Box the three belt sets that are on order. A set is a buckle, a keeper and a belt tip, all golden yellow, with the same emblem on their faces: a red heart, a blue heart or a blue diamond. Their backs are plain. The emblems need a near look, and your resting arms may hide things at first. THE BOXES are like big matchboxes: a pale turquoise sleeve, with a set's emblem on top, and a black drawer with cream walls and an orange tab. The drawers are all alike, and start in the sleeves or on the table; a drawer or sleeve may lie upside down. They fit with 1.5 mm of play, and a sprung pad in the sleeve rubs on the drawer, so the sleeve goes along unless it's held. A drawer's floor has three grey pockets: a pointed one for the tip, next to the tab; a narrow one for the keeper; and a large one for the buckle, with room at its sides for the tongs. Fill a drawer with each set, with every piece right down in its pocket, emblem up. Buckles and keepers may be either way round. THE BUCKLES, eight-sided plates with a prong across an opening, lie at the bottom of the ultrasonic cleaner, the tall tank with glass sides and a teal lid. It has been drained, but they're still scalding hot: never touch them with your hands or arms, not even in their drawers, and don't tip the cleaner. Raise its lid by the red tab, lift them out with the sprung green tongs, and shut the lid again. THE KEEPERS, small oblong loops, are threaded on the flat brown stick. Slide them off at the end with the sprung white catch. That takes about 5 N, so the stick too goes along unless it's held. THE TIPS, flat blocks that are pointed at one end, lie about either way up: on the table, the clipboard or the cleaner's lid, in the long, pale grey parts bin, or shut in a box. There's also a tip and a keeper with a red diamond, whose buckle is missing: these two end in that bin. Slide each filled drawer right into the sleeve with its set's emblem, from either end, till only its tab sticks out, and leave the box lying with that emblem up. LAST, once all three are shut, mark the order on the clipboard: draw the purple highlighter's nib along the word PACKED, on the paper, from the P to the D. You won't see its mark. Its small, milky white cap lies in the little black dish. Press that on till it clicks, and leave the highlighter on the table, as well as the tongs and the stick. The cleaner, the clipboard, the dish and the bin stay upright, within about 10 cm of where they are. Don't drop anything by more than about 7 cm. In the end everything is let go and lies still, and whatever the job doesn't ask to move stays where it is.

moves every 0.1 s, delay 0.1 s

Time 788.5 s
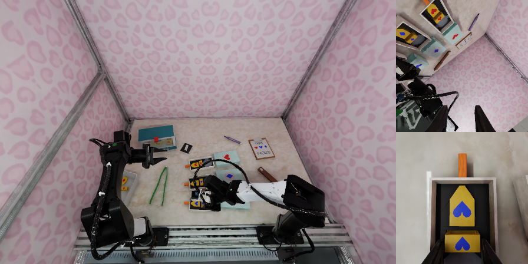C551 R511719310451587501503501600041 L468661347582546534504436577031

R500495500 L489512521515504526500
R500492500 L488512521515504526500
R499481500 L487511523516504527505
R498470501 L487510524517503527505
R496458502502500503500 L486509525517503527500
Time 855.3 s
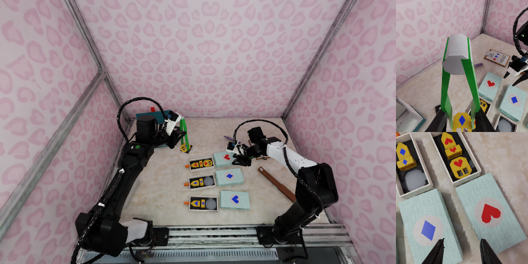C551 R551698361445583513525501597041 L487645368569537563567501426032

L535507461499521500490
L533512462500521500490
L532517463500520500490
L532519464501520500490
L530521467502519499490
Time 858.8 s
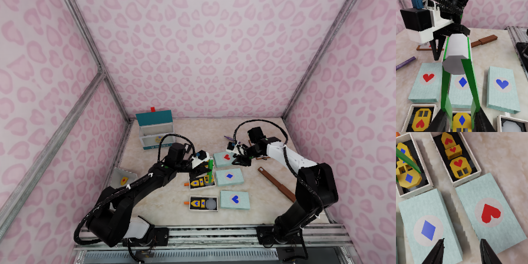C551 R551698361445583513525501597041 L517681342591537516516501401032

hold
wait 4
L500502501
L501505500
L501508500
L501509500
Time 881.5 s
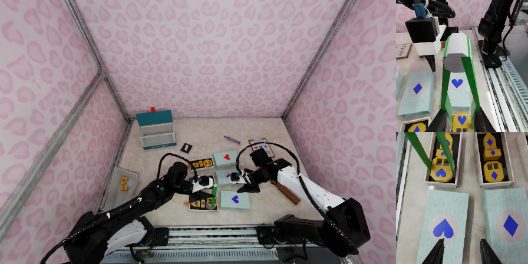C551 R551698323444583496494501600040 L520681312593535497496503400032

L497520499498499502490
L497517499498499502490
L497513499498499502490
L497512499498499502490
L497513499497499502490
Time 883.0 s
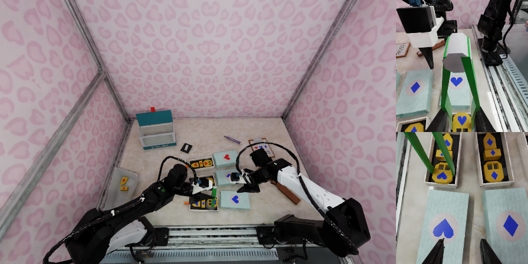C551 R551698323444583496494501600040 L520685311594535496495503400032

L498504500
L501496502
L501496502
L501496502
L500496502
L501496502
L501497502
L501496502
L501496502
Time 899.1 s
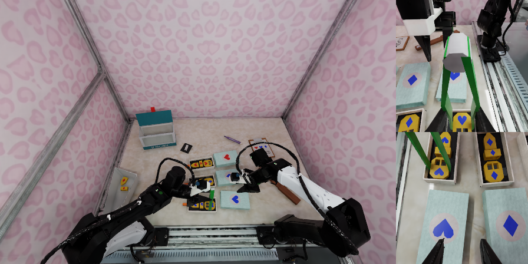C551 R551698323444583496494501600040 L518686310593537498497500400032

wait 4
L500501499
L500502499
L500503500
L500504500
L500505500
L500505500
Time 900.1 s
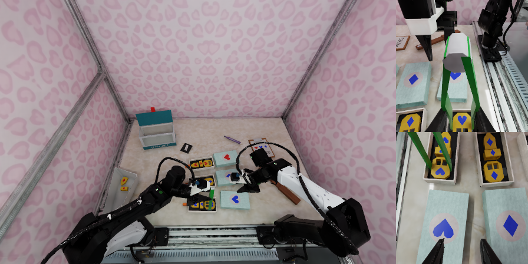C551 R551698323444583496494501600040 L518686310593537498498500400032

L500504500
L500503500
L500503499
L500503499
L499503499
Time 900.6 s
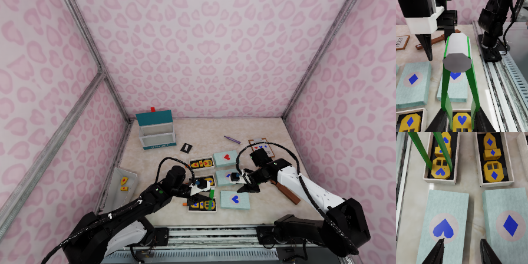C551 R551698323444583496494501600040 L518687310593537498498500400032

L499504499
L499505498
L499503499
L499503499
L499503499
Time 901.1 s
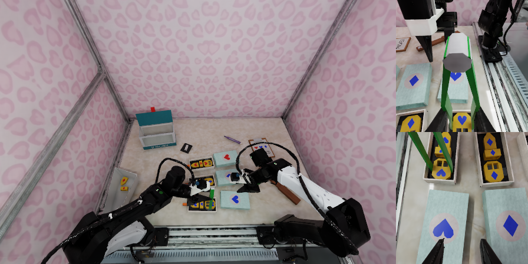C551 R551698323444583496494501600040 L518687310593536498497501400032

L499503499
L499503499
L499503499
L499499499
L499495499
L498491499
L498486498
L499487500
L501488502
L502492504503500498490
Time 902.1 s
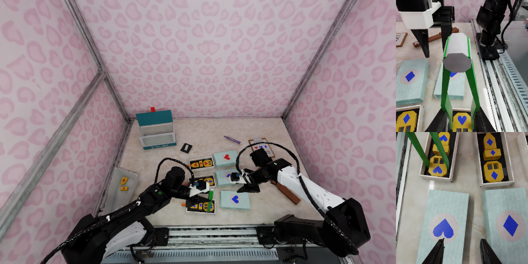C551 R551698323444583496494501600040 L516687309592538497497498400032

L503495504503500498490
L503495504503500498490
L503495504503500498490
L502494504503499498490
L502494503503500498490
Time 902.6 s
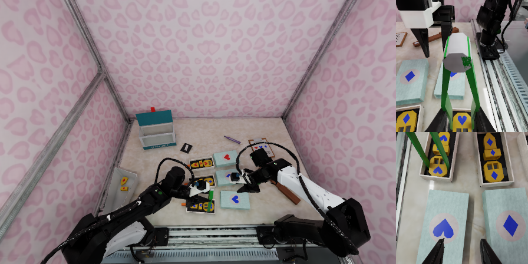C551 R551698323444583496494501600040 L517688309592538497497498400032

L502494503
L501495503
L501496502
L501497502
L501497502
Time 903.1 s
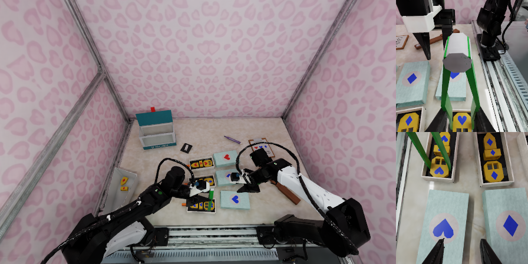C551 R551698323444583496494501600040 L517687309593537497497500400032

L501497501
L501498501
L501498501
L501498501
L501498501
L500498501
L500498501
L500498501
L500498501
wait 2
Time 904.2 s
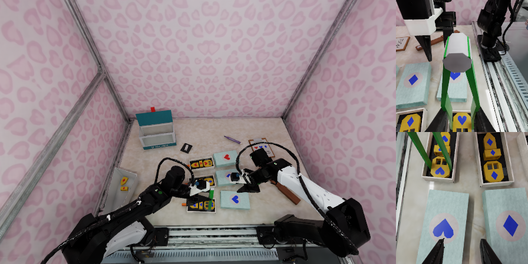C551 R551698323444583496494501600040 L517686310593537498497501400032

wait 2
L498502498
L495503496
L495503496
L496503495
L497505494
L497506495
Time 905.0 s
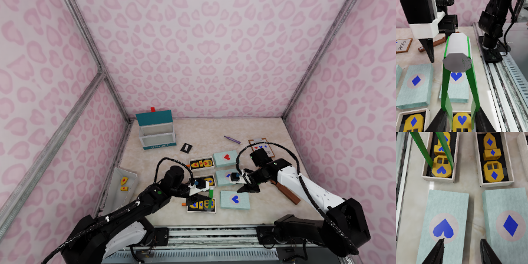C551 R551698323444583496494501600040 L517685310593536499498502400032

L497506494
L497506494
L497506495
L497507495
L498507496
L499504497
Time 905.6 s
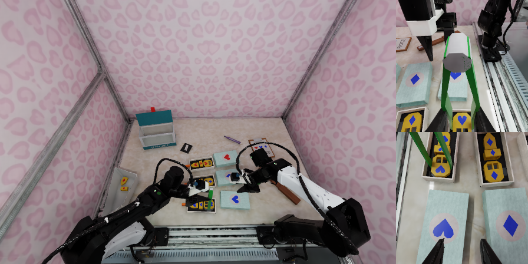C551 R551698323444583496494501600040 L516686310593537498498501400032

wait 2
L502499498
L503498497
L503498498
L502498499
L502498500
L502498500
L502498500
L502498500
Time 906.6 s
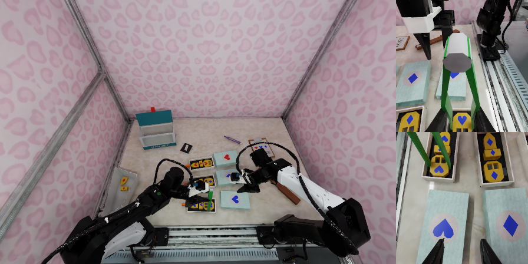C551 R551698323444583496494501600040 L516687309593537498497501400032

L501498501
L501498502
L501499503
L501499502
L501499502
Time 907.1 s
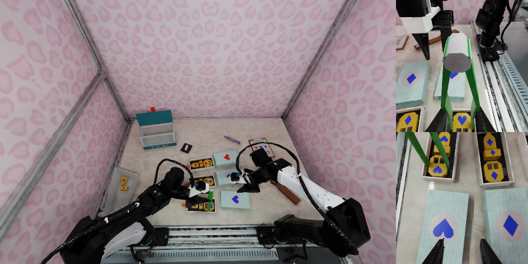C551 R551698323444583496494501600040 L516687308593537497497500400032

L501499502
L501498502
L500498504
L500498505
L500498505
L500498504
L500498503
L501498503
L501498503
L500498503
L500498503
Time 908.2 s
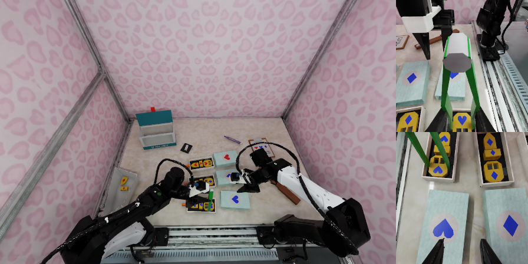C551 R551698323444583496494501600040 L517687309593537498498500400032

L500498502
L501497500
L501497499
L500498498
hold
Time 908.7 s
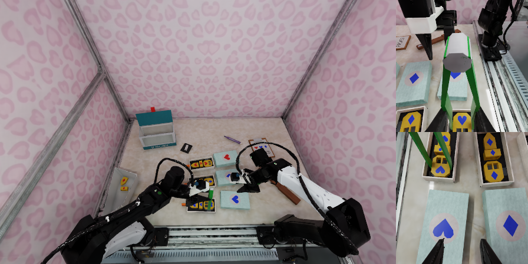C551 R551698323444583496494501600040 L517686310593537498498501400032

hold
hold
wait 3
L499501500
L499502500
L499502500
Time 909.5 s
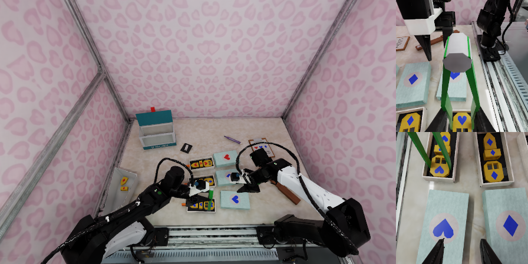C551 R551698323444583496494501600040 L517686310593537498497501400032

L499502499
L499503499
L499504499
L499505499
L499506499
L499506499
L499506499
L499506499
L499506499
L500506499
L500503500
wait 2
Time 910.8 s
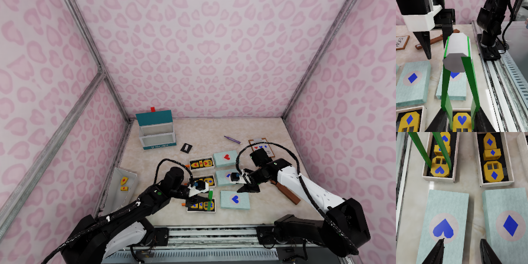C551 R551698323444583496494501600040 L516687309593537498497501400032

hold
hold
hold
hold
hold
L500501500500499500514
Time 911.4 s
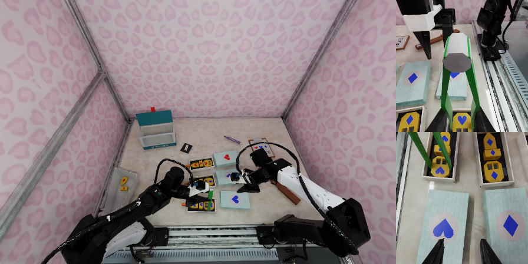C551 R551698323444583496494501600040 L516687309593537498497501400032

hold
L500498500500500500496
L500494500499500500488
L500485500499499501494
L500476500
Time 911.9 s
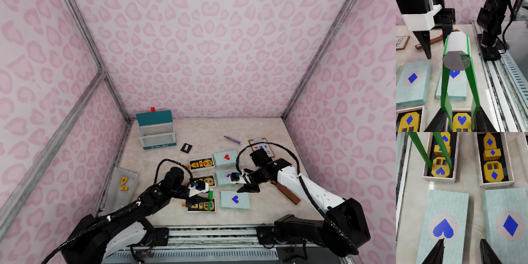C551 R551698323444583496494501600040 L516688309593537497497501400033

L500464500
L500458500
L499471499
L498485498
L498497498497499502500
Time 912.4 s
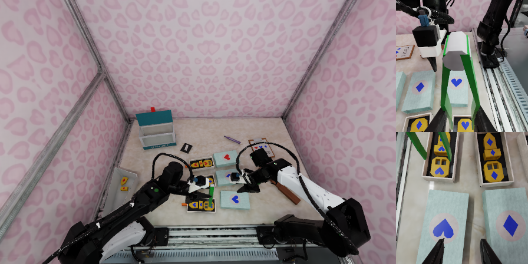C551 R551698323444583496494501600040 L517677310594535498497503400033

L499497498
L500495499
L500494499
L500494500
L500493501
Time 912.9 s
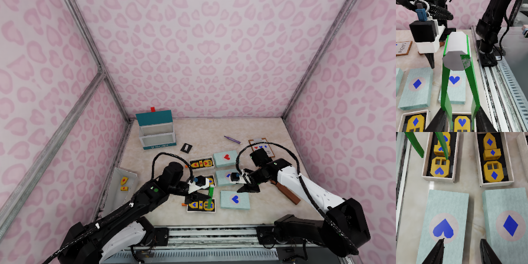C551 R551698323444583496494501600040 L516677309593537497497500400033

L500495502
L500498502
hold
hold
hold
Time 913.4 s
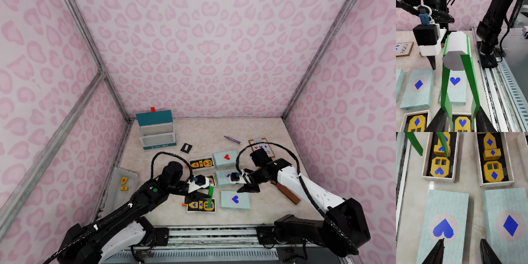C551 R551698323444583496494501600040 L516676309593537498498500400033

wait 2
L490502506497497506500
L480504512493493512500
L471507516490490518494
L466514515487489521494
L463521512485489524494
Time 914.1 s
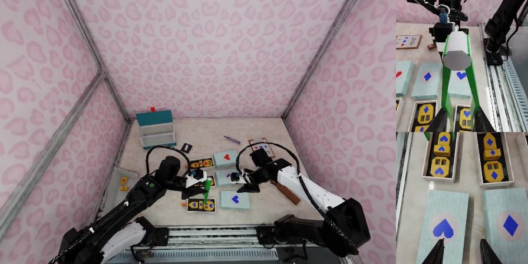C551 R551698323444583496494501600040 L511673315590544505507497400030

L461524509483489525500
L461521508483489525494
L460519507483489524495
L460517507483489524494
L459517506482489524495
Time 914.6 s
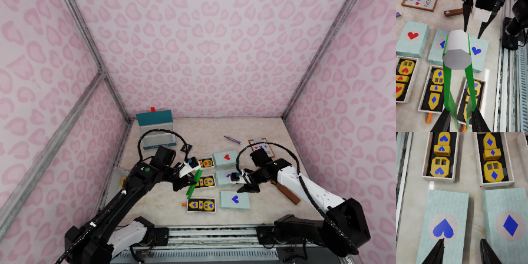C551 R551698323444583496494501600040 L498674323574567510527485405024

L459516506482489524494
L458515505483488524500
L456514505484487524495
L455513505485486523500
L453514507486485523494
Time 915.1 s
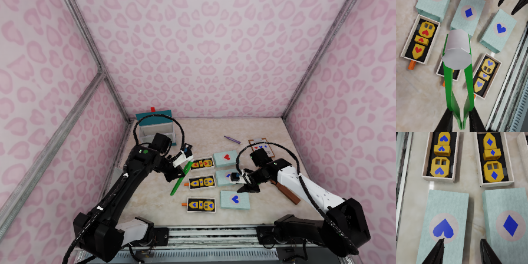C551 R551698323444583496494501600040 L484675330552585511547482414019

L452514507487483523494
L452515508488482523490
L452515508488482523490
L453521509487482523490
L454526508485482523490
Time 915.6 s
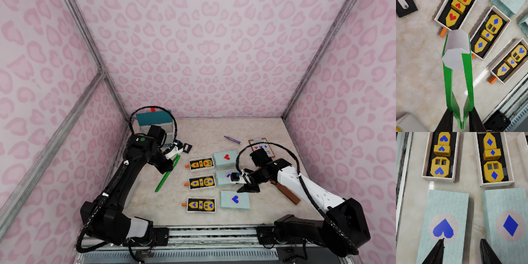C551 R551698323444583496494501600040 L467677339525596512570491429018

L458535506482484522490
L462539504481485521490
L471532499484489516490
L475533496483491514490
L476535496482491513490
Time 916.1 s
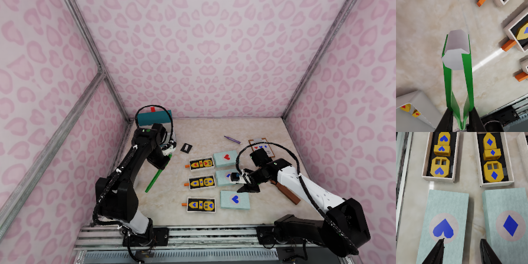C551 R551698323444583496494501600040 L457687344504600500581496441018

L479533496482492512490
L478537496481492513490
L478537496481492513490
L480532495483493512490
L481536492484494510490
